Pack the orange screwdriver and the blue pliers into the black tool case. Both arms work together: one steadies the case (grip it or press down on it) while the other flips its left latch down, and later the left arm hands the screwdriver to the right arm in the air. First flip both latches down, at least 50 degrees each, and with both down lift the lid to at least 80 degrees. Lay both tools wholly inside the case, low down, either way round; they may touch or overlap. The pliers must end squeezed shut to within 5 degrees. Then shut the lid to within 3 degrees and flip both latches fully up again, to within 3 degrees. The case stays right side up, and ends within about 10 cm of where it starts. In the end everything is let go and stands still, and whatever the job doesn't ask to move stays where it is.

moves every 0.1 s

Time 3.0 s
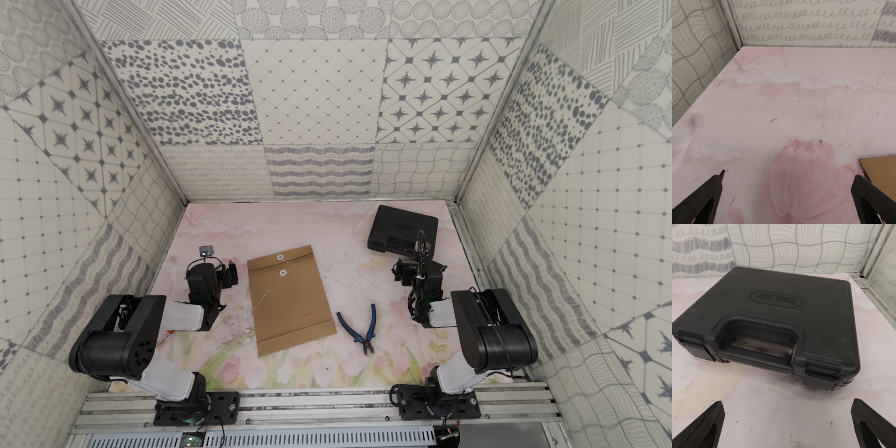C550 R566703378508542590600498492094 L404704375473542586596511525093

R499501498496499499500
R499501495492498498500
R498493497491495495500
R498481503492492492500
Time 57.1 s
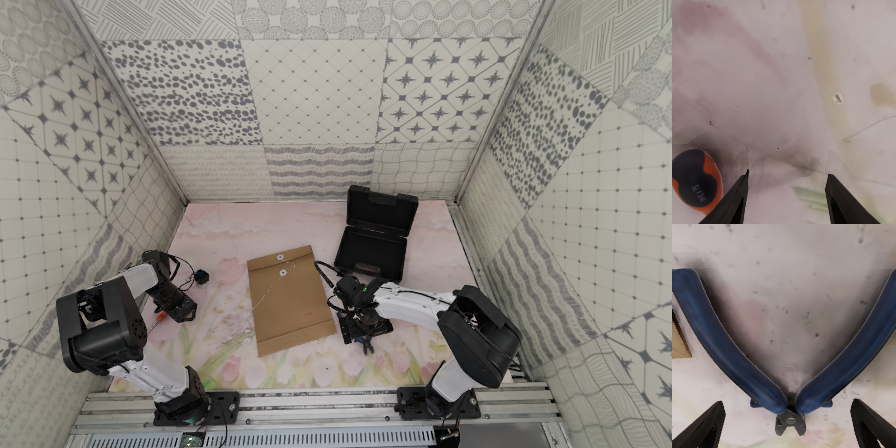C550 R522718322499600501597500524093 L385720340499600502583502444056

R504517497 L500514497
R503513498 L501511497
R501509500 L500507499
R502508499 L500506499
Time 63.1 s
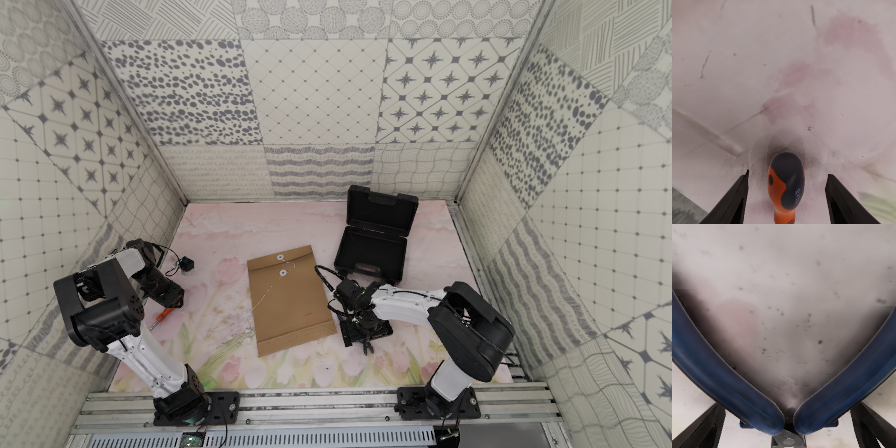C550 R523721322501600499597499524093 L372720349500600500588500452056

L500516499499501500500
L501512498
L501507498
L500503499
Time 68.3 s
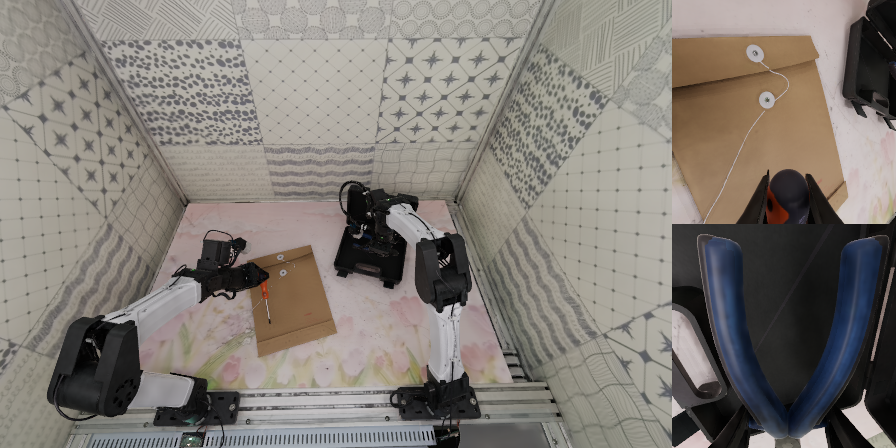C550 R543706392508598519536479591053 L451697361554572544581442496025

R505545513499487497490 L583481514494498457490
R496547503498491500490 L577480511493501458490
R496544498497494501490 L567480510494502461490
R497540496497496501490 L561480508495503464490
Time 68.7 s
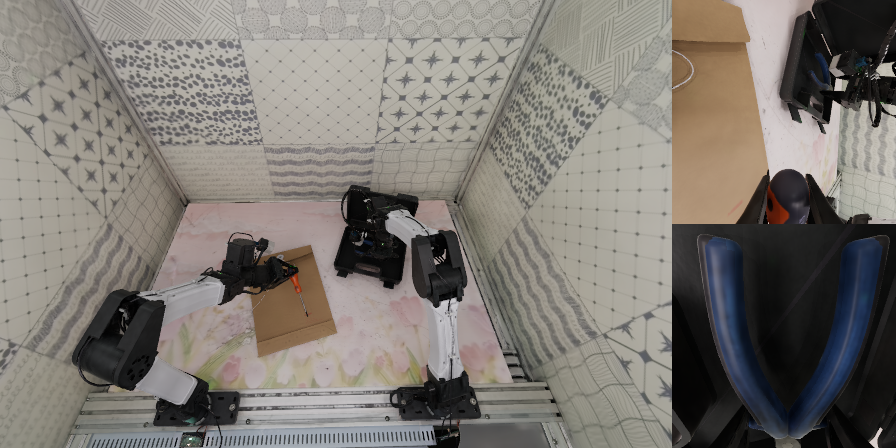C550 R544716393509598518529480594053 L473695363575552539555417505025

R493520499499497501490 L555475509498504466490
R489502502501497502490 L553469511500505468490
R490498502501497502516 L543473511501503473490
R490498502501498502516 L535477512502502477490
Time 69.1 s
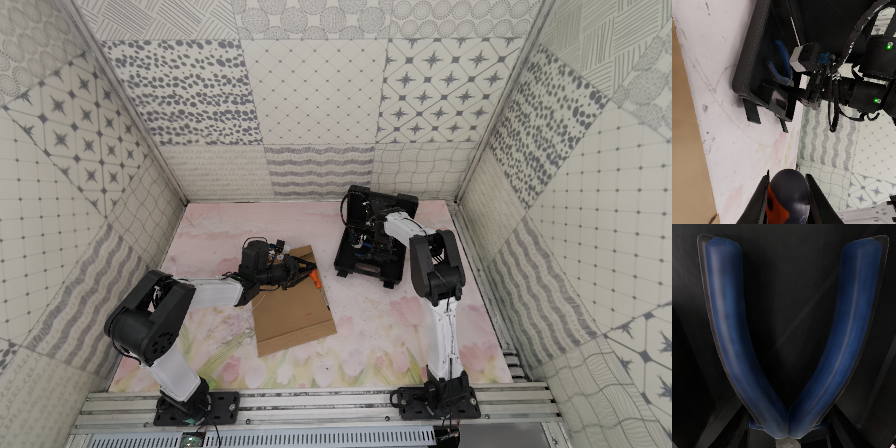C550 R543718393509598517529481594053 L485694365586537536535407511025

R493491493497499502515 L526481510503501483490
R495485482493500501500 L521485507503502487490
R485466477492506507500 L515486504504503490490
R475449476492512514500 L511488503505503493490
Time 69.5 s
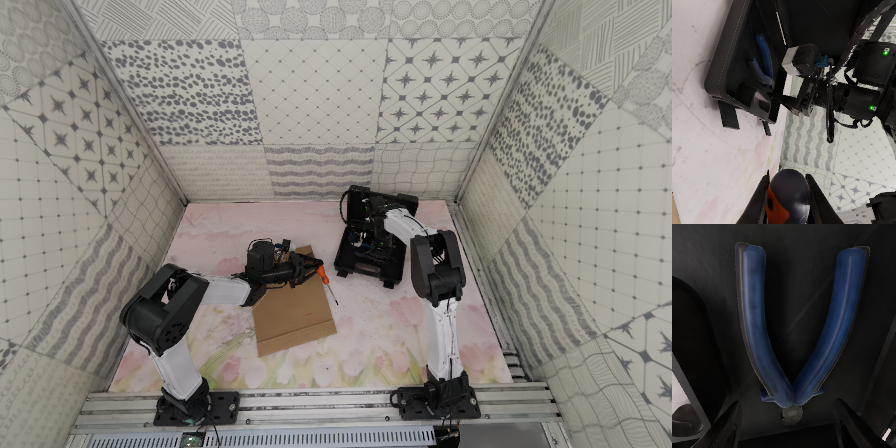C550 R542715391508599514530484594068 L491692367589528536524404514025

R458443468489522524495 L508490502506503494490
R446448458484530531495 L507492501506503495490
R441463440473536533493 L507493500506503496490
R439475428464539533500 L506494500505503497490
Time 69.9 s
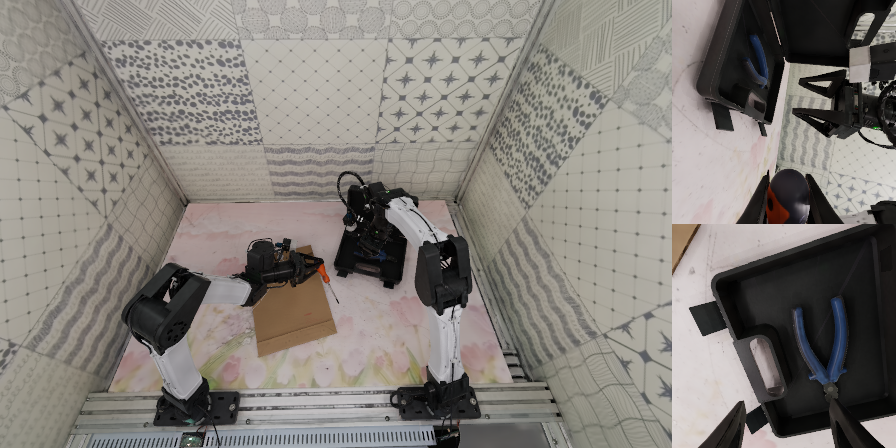C550 R528696382483598505557506582061 L492691368590525536522403513025

R439473430460539532493 L506494500505502497490
R439466435460539530495 L504493501505502497490
R444462445464534527494 L503494501504501498490
R450461452467529524500 L501496501
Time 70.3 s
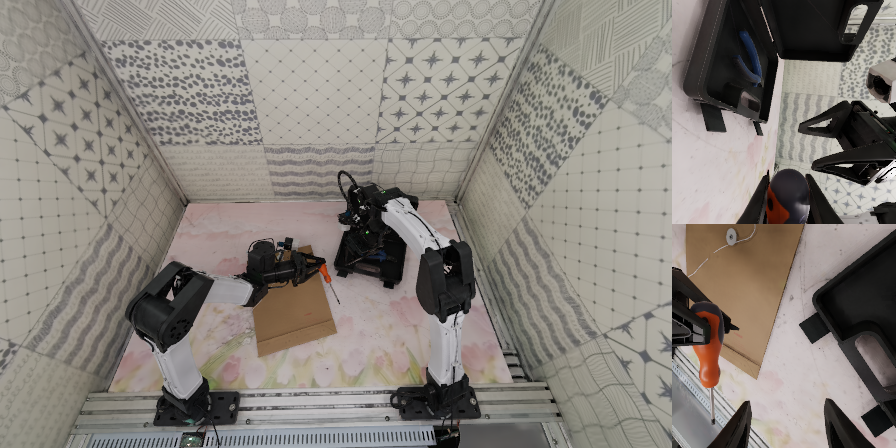C550 R512685366456589486574545551053 L493690368591522535520402509025

R462470462474521518500 L500498501
R473481469479515513500
R484492478485509509500
R490498485490505506500
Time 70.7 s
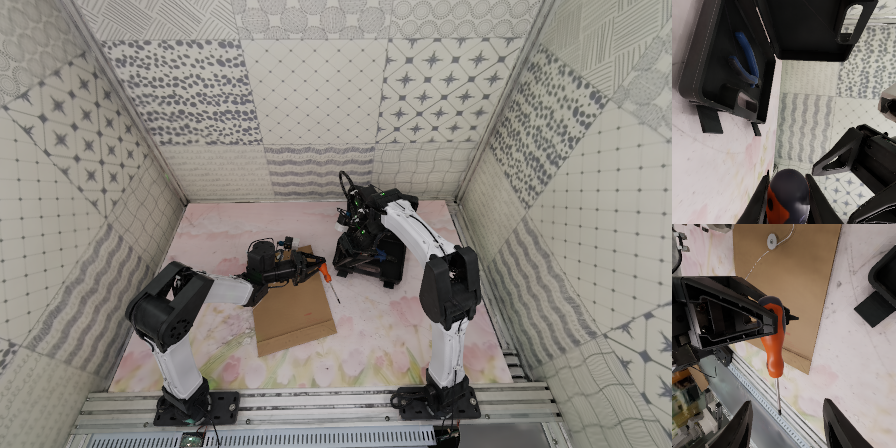C550 R505679359444581480574559531052 L493689368591521535520402508025

R493500490493502504500
R494501492495500503500
R495501492496500503500
R495501493497499503500
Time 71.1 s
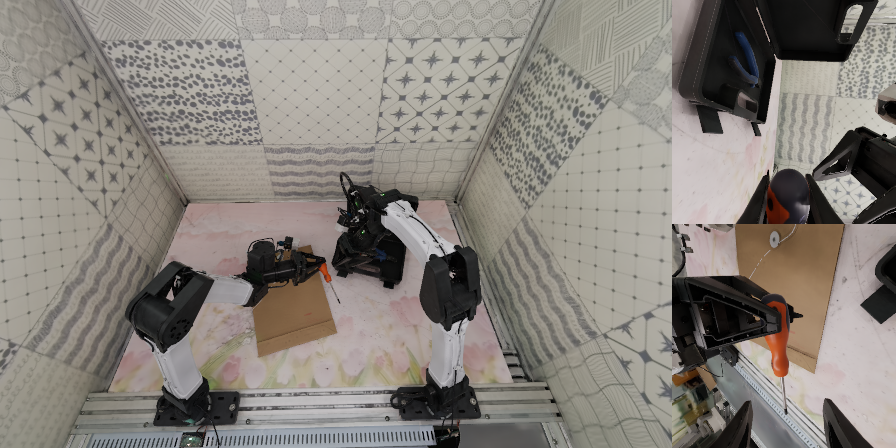C550 R505679358442579478574562527052 L493689368591521535520402508025

R495502494498499502500
R497500496
R498500498
hold
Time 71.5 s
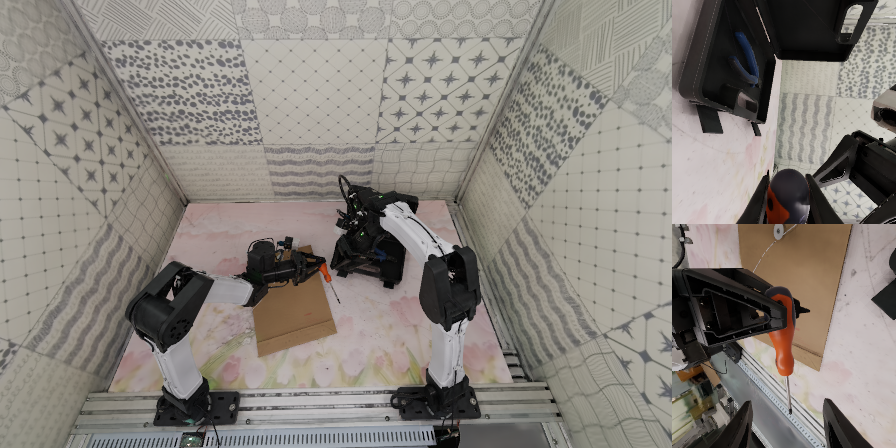C550 R504679356442578476573563526052 L493689368591521535520402508025

hold
hold
hold
R493508509502501501500
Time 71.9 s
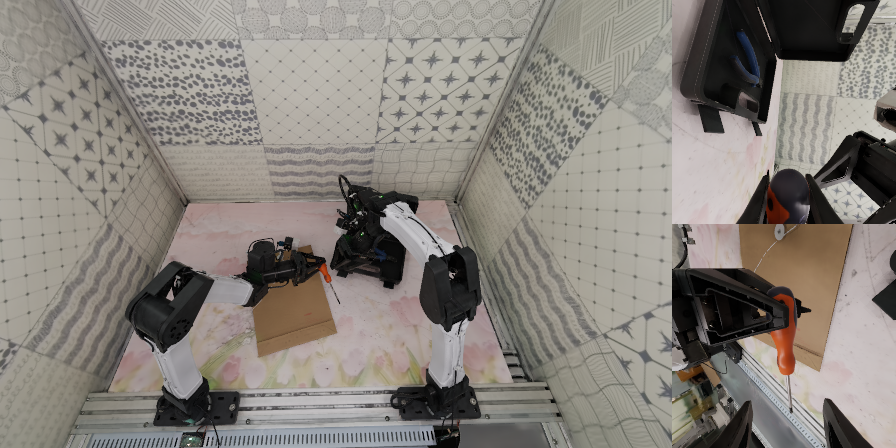C550 R504679357441577476573563526052 L493689368591522535520402509025

R486517516504502502500
R478526512503502502500
R473533506
R474535500499501500500
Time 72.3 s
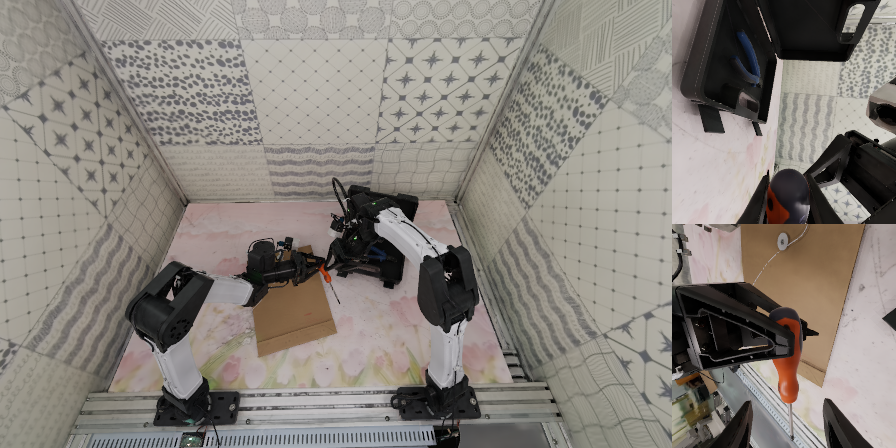C550 R498684357440577479572564528052 L493689368591522535520402509025

R477533499498500499500
R484529500
R488528500497501498500
R493518501498501499460
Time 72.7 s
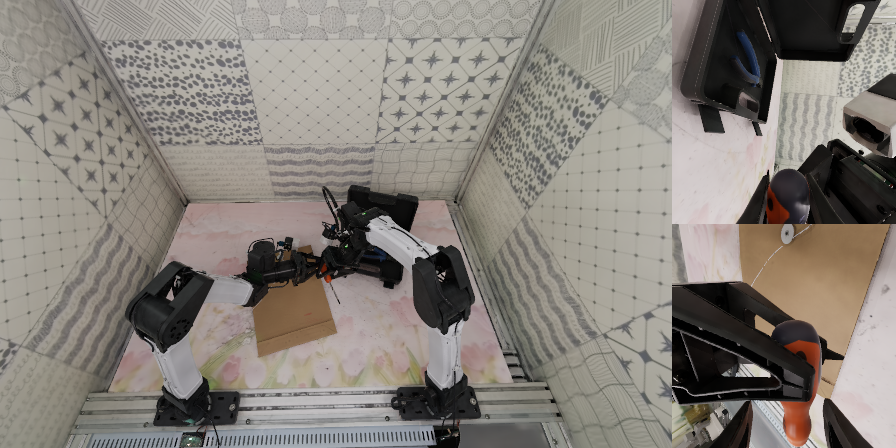C550 R493689355440577478571564528043 L493689368591522535520402509025

R496508503500501499460
R500506501499501498467
R498504497497500500482
R498504497497500500482
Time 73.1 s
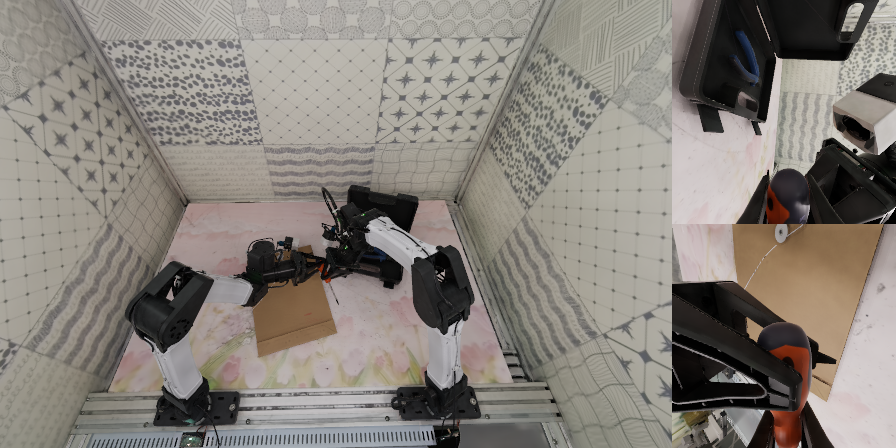C550 R493690355441578479573563528019 L493689368592521534520402509025

R498504497497500500482
R498504497497500500490
R498504497497500500490
R498504497497500500490
R498504497
R498504497
R498503497
R499503498
R499503498
R499503498
R499502499
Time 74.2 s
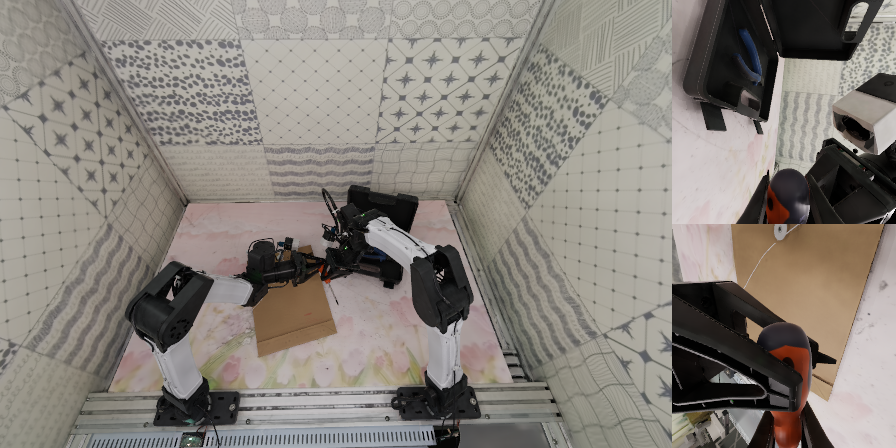C550 R493691355441577477573563527019 L493690367591522534520403510025

L500498501
L500497501
L501497501
L501497501
L501497501501500499525
L500497501501500499525
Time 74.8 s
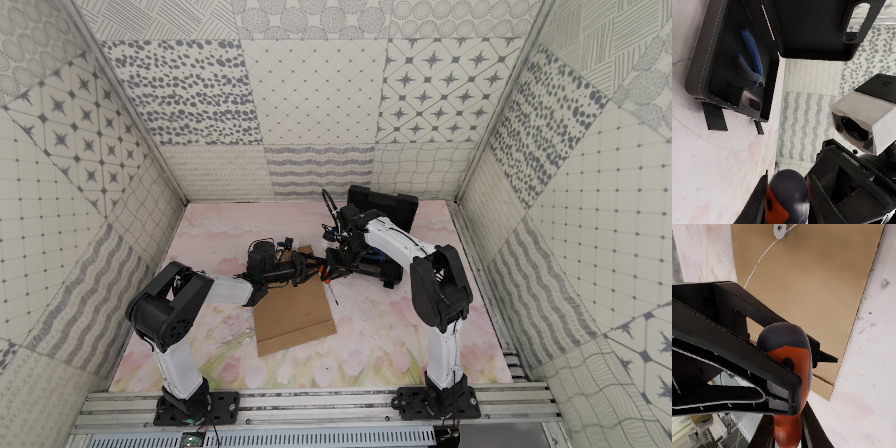C550 R493691354441577476573564525019 L493690368591522535520403509038

L500497501501500499522
R503498505
R505497507504501499490 L499502498
R505497507504501499490 L499501499
R505497506503501499490 L488506491497502502500
R504497505503500499490 L476510483496503505500
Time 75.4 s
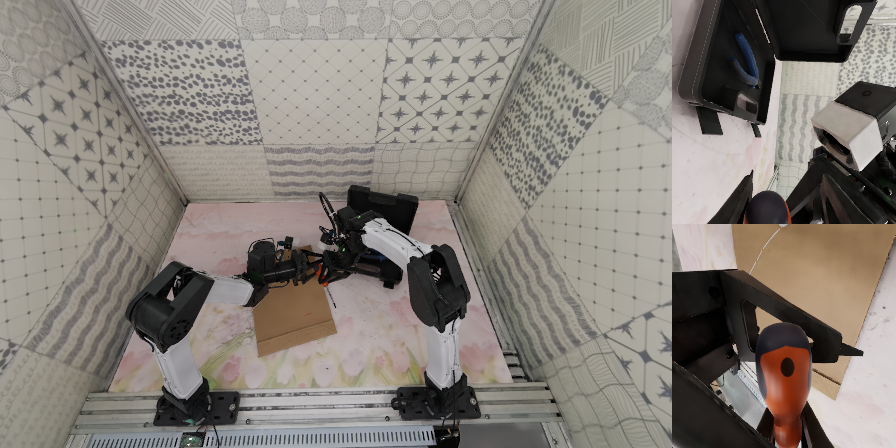C550 R492692352441576474572564525019 L493689367591522535520402508049

R518497516511496494490 L458512479500501510500
R530497526518491489490 L443512480504497514500
R539501549532484484490 L457506492517497523490
R542508566542478480490 L476504501527498531490
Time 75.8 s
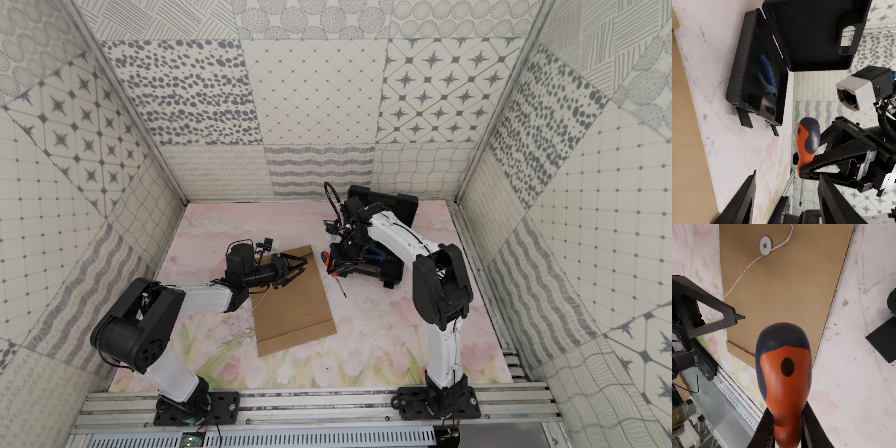C550 R500690362449585487575552542019 L478688365585529543532405500043

R550523567544473473490 L491511504532501540484
R557534565542470467490 L494517504533502545490
R563532566540469462490 L491520503532504549485
R566526570539469458490 L487521503532504551490
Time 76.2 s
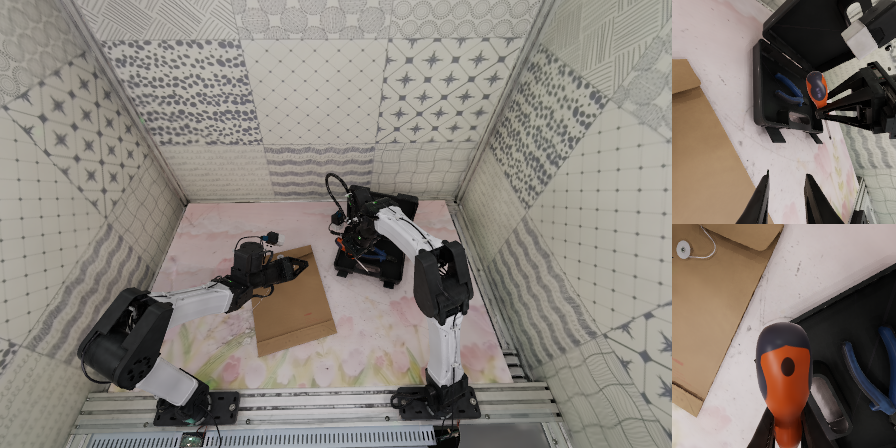C550 R515696381474596514567508574019 L479690366573544553565430470023

R566519573537471455490 L485516504531506551485
R564513575535472453490 L484512504530507551490
R558515566528477457490 L490509504525508545490
R554518556523482461490 L497509503522509538495
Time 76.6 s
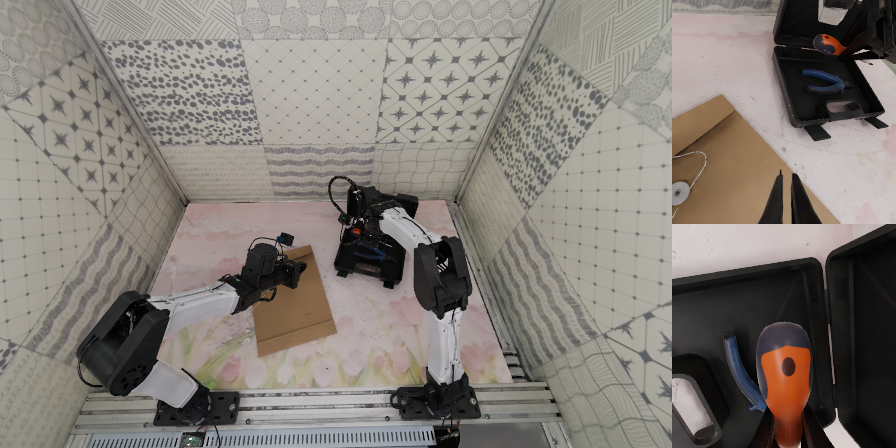C550 R531700399500592539543465583019 L478693367557555561582469451007

R540525540515489472490 L499508500515507529493
R527530528510493481490 L497510499510505522500
R512532521506495490490 L494512499504502515500
R504534515504496496490 L494512499501500511500
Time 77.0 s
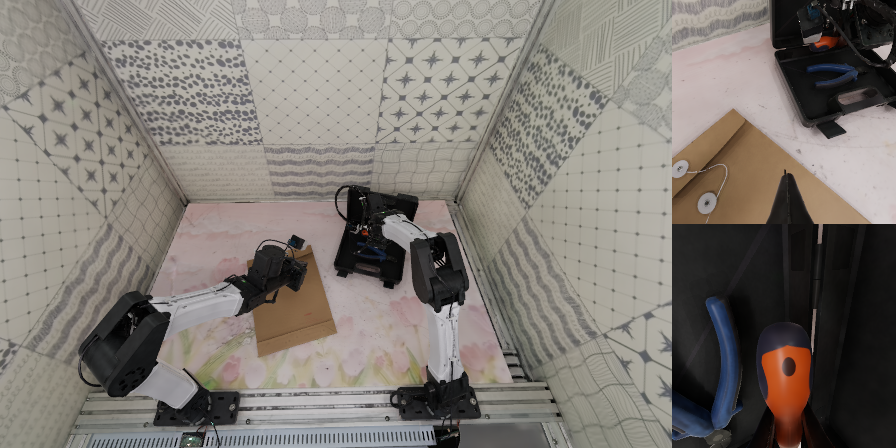C550 R542710407515586548526449582019 L479692368549557566582496443000

R501532511502498498490 L495511499499500507500
R501531507 L497510498498500506500
R496520503 L497510498498500505500
R492510500 L497509498498500504500
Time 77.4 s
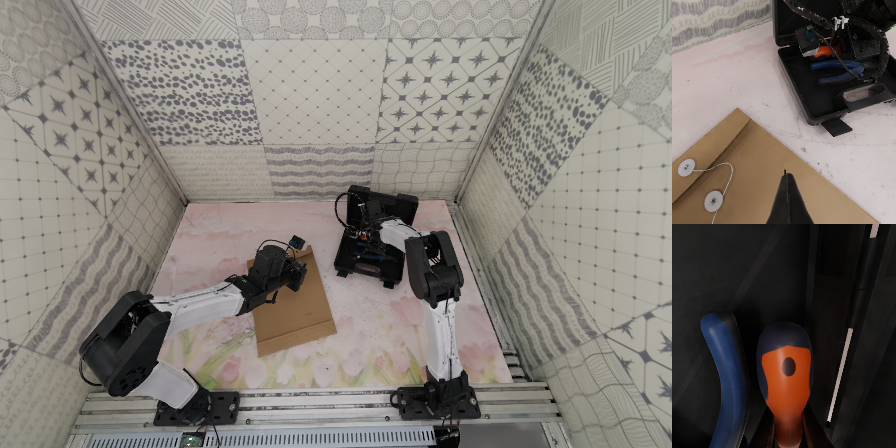C550 R541717408515586548524449583019 L478693368547558567582499443000

R493504501501499500514 L498508497498500503500
R495503502502500500514 L499506497
R495503502502500500513 L500503498
R496503502 L500502499
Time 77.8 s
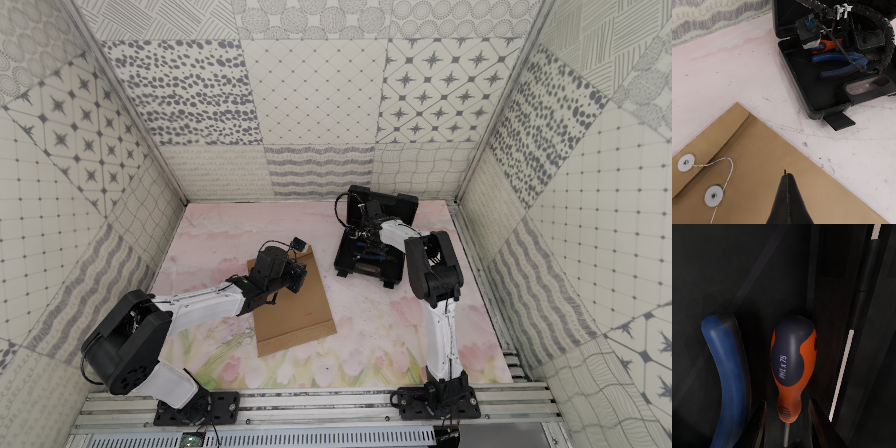C550 R541717408515586549524449583032 L478695367546560566582500443000

R496503501
R496503501
R497490495499500499500
R498476490497500498500
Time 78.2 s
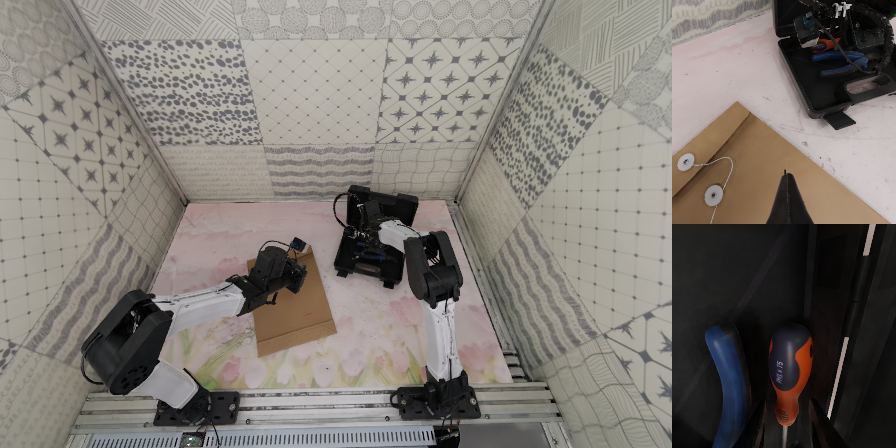C550 R540717408514586549523449583032 L478695367546560566582500443000

R499453487498500499500
R498427488502500500500
R497404487507498501509
R496395484510497502509
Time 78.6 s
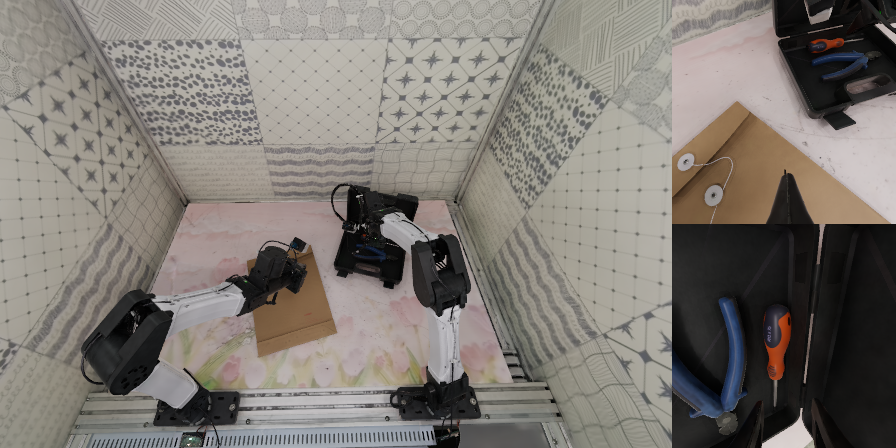C550 R538700405513586550522448583038 L478695367546560566582500443000

R494395485512494503513
R492399488514492503509
R502420505514493503520
R512439520514495503516
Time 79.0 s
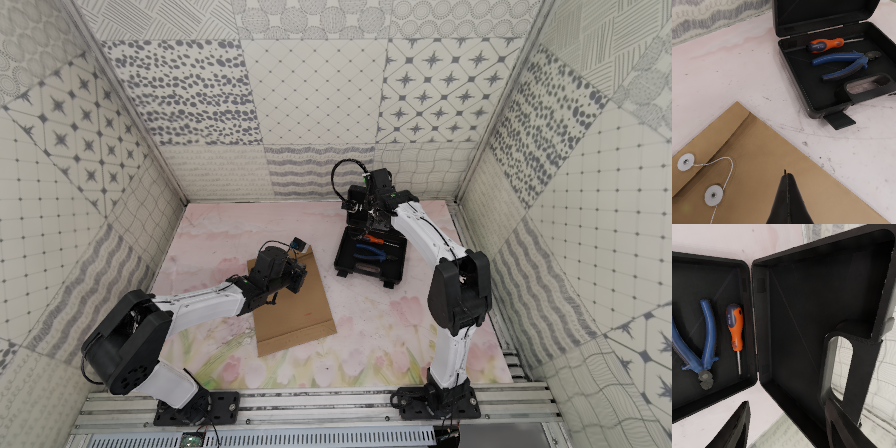C550 R536671404507577564520436575060 L478695367546560566582500443000

R517461524511496502514
R519474523509498502506
R511483517506498501500
R503488512504498501500
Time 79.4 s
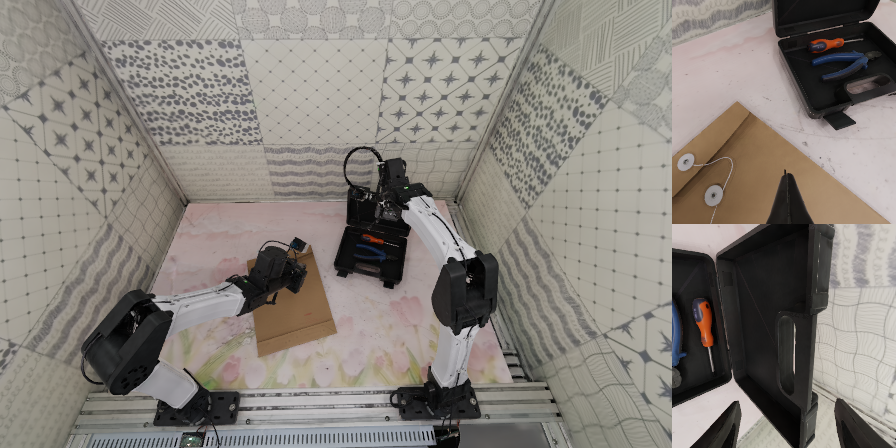C550 R542665409505572569520432570069 L478695367546560566582500443000

R498491508503498501500
R499494507503498501500
R499495506
R499495506
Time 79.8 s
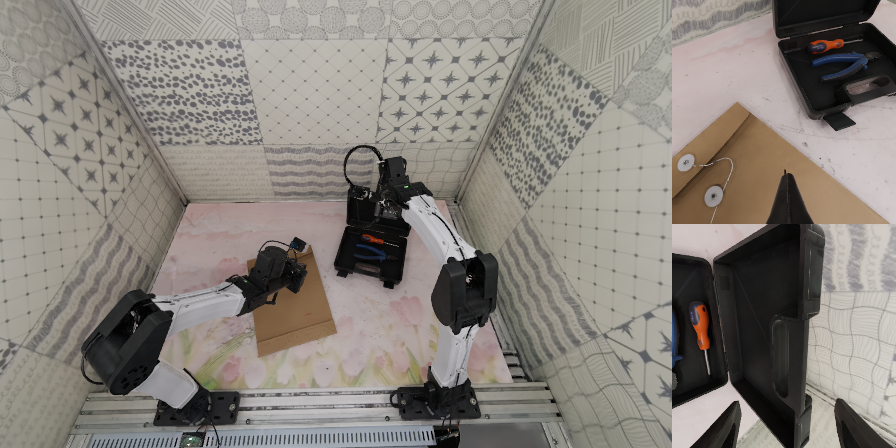C550 R542664410504572570519431570069 L478695367546560566582500443000

R500496505
R501497503
R500497502
R500497501
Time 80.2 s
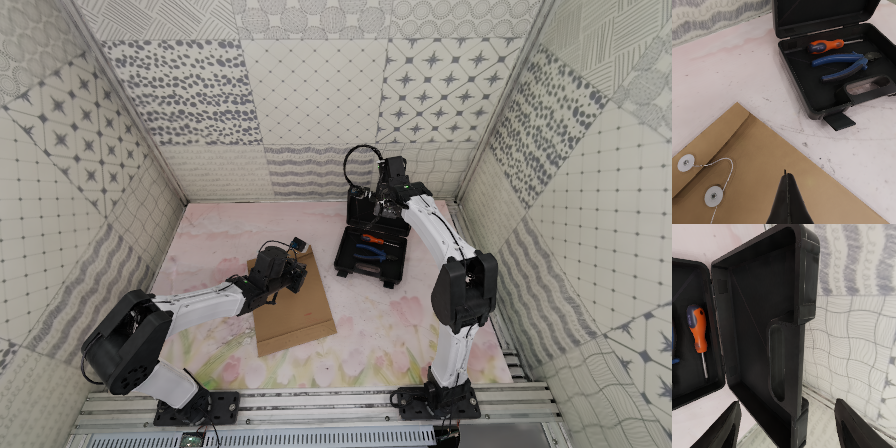C550 R541663411503571571519430569069 L478695367546560566582500443000

R500498501
hold
hold
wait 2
R501512508499500500500
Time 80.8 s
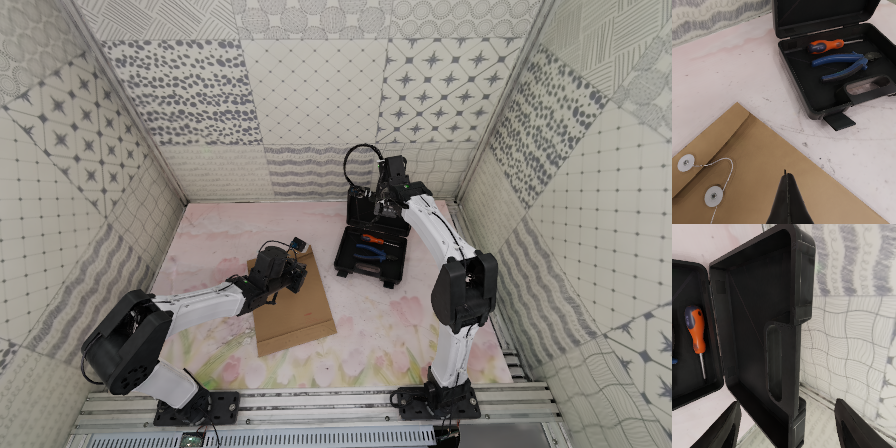C550 R541663411503570571519430569069 L478695367546560566582500443000

R500523517498500500500
R503529528499501500500
R505529535501502500500
R501520518504503499494
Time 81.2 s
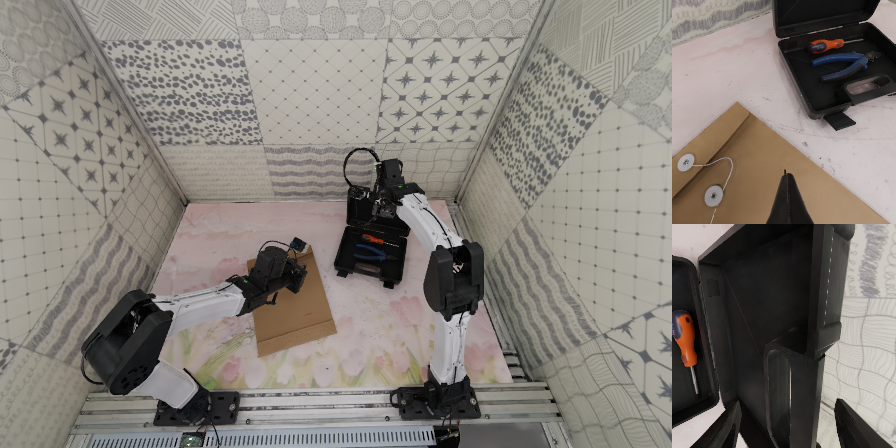C550 R542673419504572569520432570068 L478695367546560566582500443000

R497510500507504499494
R493505477508503498486
R490501463508503498489
R487498452508503499486
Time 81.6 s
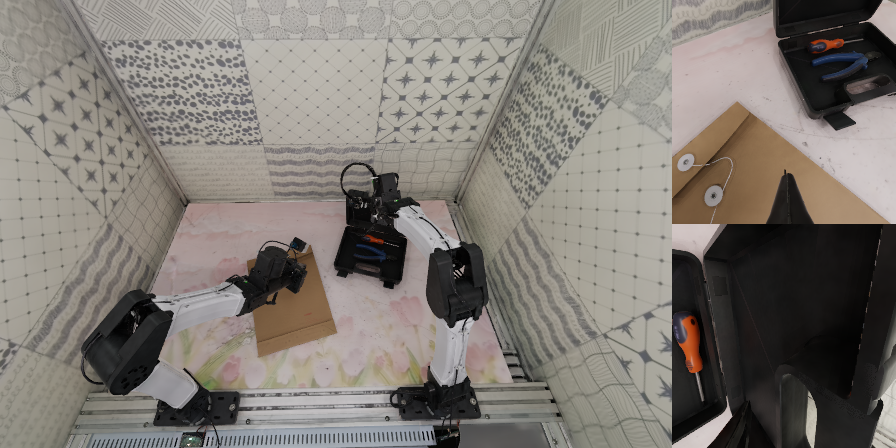C550 R540679414507568573519428566052 L478695367546560566582500443000

R486504449507503500492
R486506452509503500495
R487506456512503500500
R490508461514503499500
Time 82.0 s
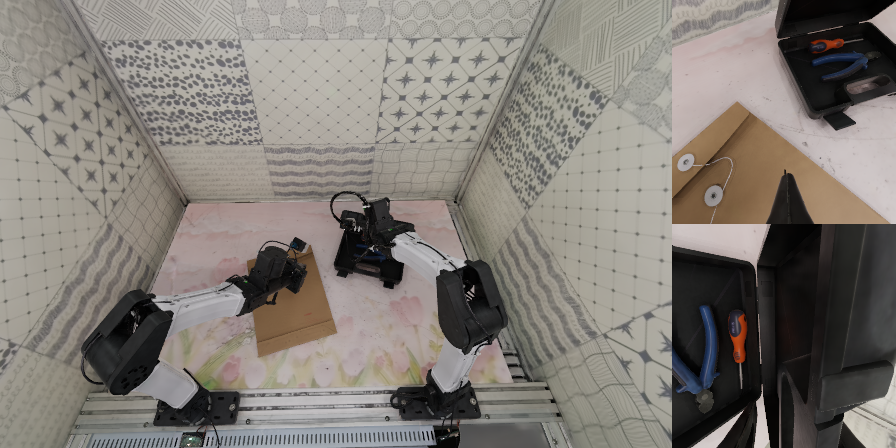C550 R535685398507565576516424563046 L478695367546560566582500443000

R492510465517502498500
R495509472519503499500
R496509477520503499500
R498514482518504499500
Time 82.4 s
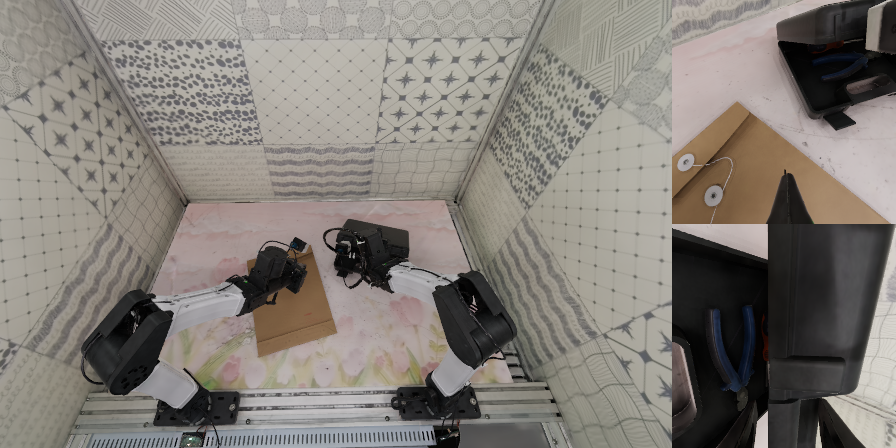C550 R532694386507556583512417555046 L478695367546560566582500443000

R499519484516504498500
R500520486515503498500
R500522487514503497500
R502522487512502497500
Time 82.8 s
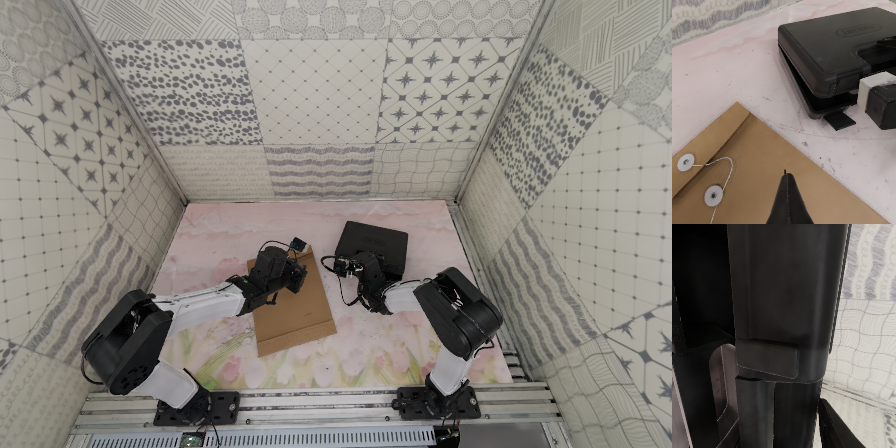C550 R531705381509548587509412547046 L478695367546560566582500443000

R503520488510502497500
R505515490507503497500
R507515489504503497500
R507506483503504499500
